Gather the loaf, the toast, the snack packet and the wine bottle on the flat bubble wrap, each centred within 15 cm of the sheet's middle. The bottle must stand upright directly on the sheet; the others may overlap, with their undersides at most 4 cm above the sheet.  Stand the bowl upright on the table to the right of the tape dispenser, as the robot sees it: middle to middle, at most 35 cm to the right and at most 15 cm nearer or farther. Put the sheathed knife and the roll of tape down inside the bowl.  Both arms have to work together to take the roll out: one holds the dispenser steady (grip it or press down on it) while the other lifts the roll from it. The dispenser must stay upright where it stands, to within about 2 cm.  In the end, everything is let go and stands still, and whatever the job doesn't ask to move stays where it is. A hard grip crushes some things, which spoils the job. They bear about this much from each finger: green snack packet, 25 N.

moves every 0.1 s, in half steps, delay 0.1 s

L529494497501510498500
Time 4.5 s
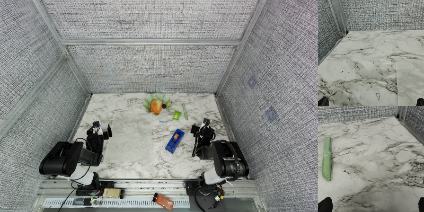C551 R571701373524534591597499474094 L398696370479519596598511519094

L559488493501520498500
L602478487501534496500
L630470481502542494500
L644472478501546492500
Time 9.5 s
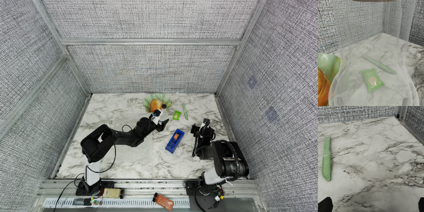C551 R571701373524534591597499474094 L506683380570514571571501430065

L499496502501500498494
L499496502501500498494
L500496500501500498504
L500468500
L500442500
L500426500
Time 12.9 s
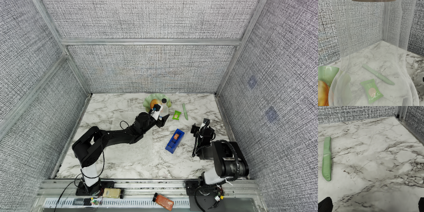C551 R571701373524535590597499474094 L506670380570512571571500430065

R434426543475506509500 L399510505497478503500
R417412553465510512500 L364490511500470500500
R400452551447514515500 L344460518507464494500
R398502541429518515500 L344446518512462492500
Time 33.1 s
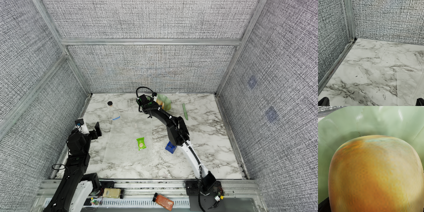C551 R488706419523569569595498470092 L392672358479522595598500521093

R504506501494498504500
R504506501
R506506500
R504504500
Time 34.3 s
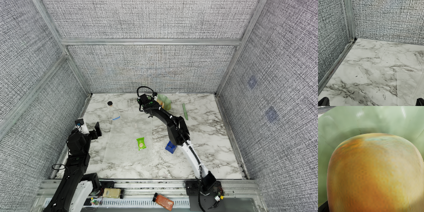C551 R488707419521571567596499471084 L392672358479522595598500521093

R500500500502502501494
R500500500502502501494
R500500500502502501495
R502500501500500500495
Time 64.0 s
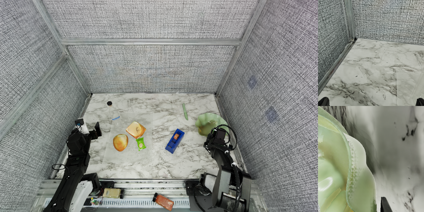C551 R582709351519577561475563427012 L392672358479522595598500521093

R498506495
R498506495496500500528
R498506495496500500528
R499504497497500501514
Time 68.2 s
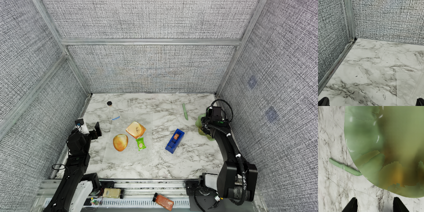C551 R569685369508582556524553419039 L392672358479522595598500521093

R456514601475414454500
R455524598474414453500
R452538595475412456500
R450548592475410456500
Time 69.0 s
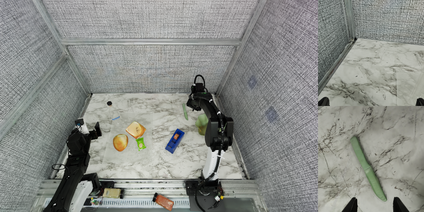C551 R555690409500588547592518466039 L392672358479522595598500521093

R460588553475428471500
R465576534479440477500
R476556501481460484500
R484538487484474492500
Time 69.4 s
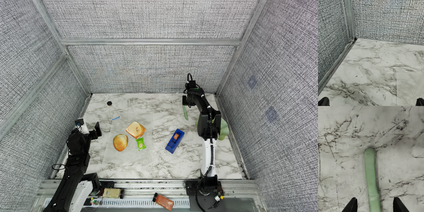C551 R550700422499591542600503497039 L392672358479522595598500521093

R488530480486486497500
R490528483487492499500
R491528486487494499500
R491528486489496500500
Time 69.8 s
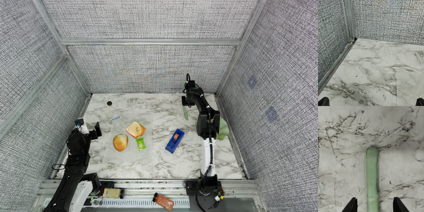C551 R550701422499592540600500503039 L392672358479522595598500521093

R491528486489496500500
R492524488491498501500
R493520491494498500500
R498512495
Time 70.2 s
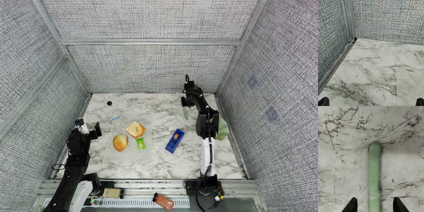C551 R549703420498593537600500505039 L392672358479522595598500521093

hold
hold
hold
hold
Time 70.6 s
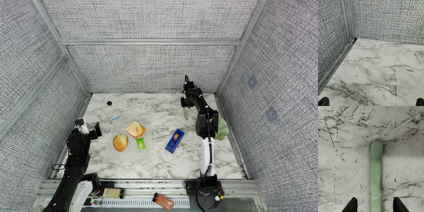C551 R548704420498593536600500506039 L392672358479522595598500521093

hold
R501496503
R501496503
R501494503
R501514513
R500534522
R500554532
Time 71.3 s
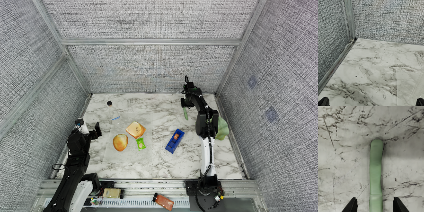C551 R548705420498594535600500506039 L392672358479522595598500521093

R500564539
R500550537
R501530535506500500500
R501512530508500501500
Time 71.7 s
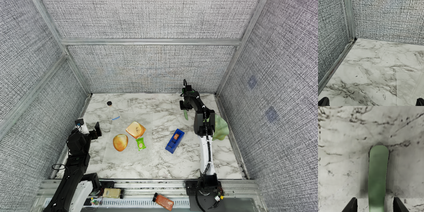C551 R548717423499595532600500506039 L392672358479522595598500521093

R501506530508500501500
R501506524506500500500
R502504516
R504504512
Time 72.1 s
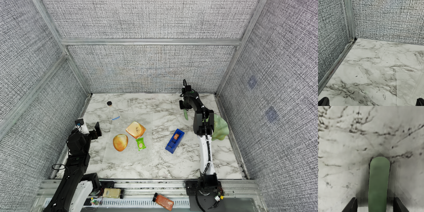C551 R548718425498594535600500506039 L392672358479522595598500521093

R503504510
R503504510
R503504508
R504504506502500501495
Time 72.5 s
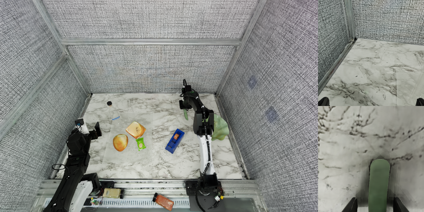C551 R548718426498593535600500506039 L392672358479522595598500521093

R505504504500500500495
R504504501500500500490
R500504500500500500490
R501504496498500499490
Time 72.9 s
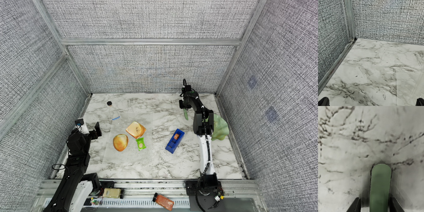C551 R547718427497593537600500507029 L392672358479522595598500521093

R501504496498500499490
R502504494498500499490
R500504496498500499490
R501504496498500499495
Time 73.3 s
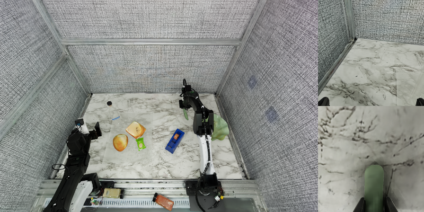C551 R547718427497593537600500507021 L392672358479522595598500521093

R502504494498500499495
R502504494498500499495
R500504496497500501505
R501482492
R501460487
R500434485
R501408481
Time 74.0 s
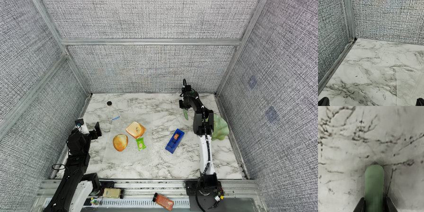C551 R547718427497593536600500507020 L392672358479522595598500521093

R500396489
R499392497508500501500
R498408499508500501500
R498426499508500501500
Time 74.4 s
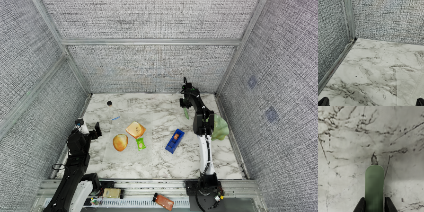C551 R548712424498595532600500507020 L392672358479522595598500521093

R499432504511500500500
R499436508513500501500
R500436511514500501500
R502436512514500501500
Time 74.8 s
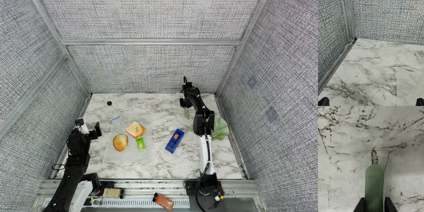C551 R548711423498595530600500507020 L392672358479522595598500521093

R500438511513500501500
R498448510511500500500
R499468508508500501500
R501492503
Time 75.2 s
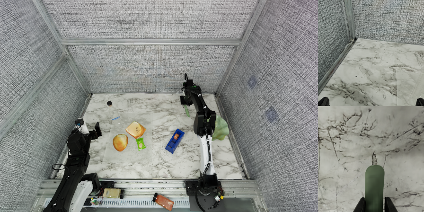C551 R548703424497594535600500507020 L392672358479522595598500521093

R500506500
R498514499
R498516499
R500514500
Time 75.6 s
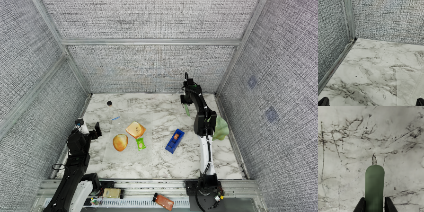C551 R548701425497593536600500507020 L392672358479522595598500521093

R500510500
R499506502
R499506502
R500504500
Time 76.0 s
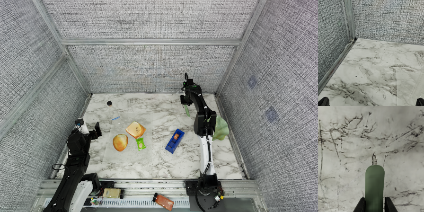C551 R548702424497593536600500507020 L392672358479522595598500521093

hold
hold
hold
hold
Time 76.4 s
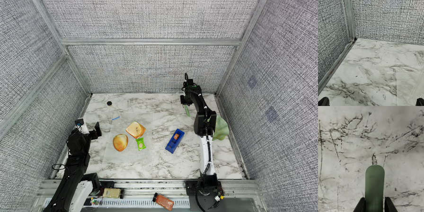C551 R548702424497593536600500507020 L392672358479522595598500521093

R517484483498506499500 L524504499493516506500
R537464467498512499500 L548508498489530513500
R564432442500520500500 L582518494479550520500
R591398428504530500500 L604518492475566525500
R610388417509536499500 L623514489474578528500
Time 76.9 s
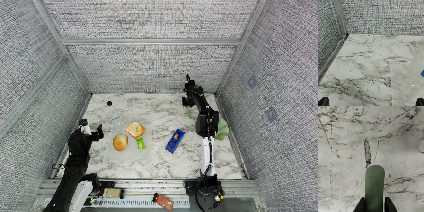C551 R553701418499595532600500502020 L398675358490528595599506509093

R617402411510540497500 L631518485473582530500
R619446401505540498500 L637528481471586529500
R617478400503540499500 L636536478470588527500
R619502401503540499500 L633538475473588526500
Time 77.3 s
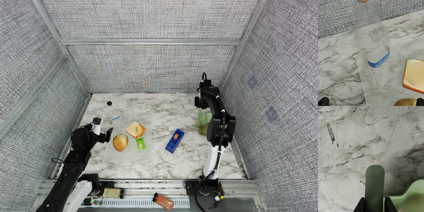C551 R571687401505594534599501483020 L417676357523540589593517468093

R619506405503542497500 L633532473476588523500
R605518421506536496500 L634526471479590520500
R589528438508530497500 L632520471483590517500
R556550466508520497500 L633518469485590511495
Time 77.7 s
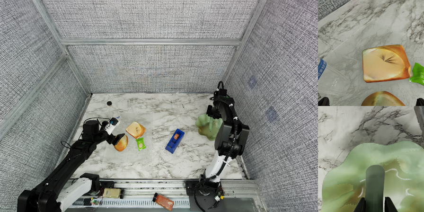C551 R590691384512595530593500462020 L437683355551557565569518430093

R533568487508512497500 L634520465484592509495
R512568507508504497500 L633522463485592505488
R509560514509502495500 L633520463485592500488
R511544522510502496500 L633520458484592496488
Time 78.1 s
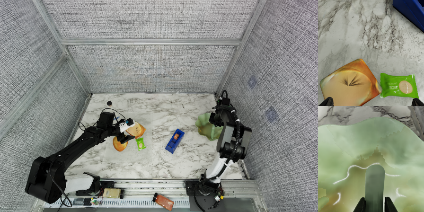C551 R595703378514595529590500457020 L458687354569565532531513406081

R510540519506502496500 L634518456483592493488
R507532514 L633518452481592488488
R505524509 L630518448480592486488
R506520502498504499520 L621518445477588482488
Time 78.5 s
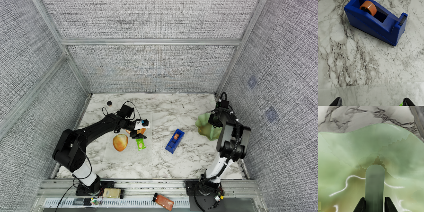C551 R595706380515593534590501457020 L480691353576565495487507401063

R504520500496504500520 L612518441475584481488
R503520497496504500513 L582512440475570486488
R501520496 L558504441475558488488
R501518496 L521496446477536493491
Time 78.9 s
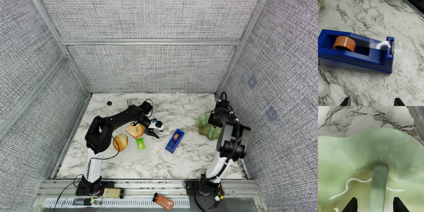C551 R596707381516593534590501456039 L500696352571560463450506413045

R501512496 L502492451478522496495
R501506496 L489492457479510498500
L494492467481506499500
L496494473483504500500
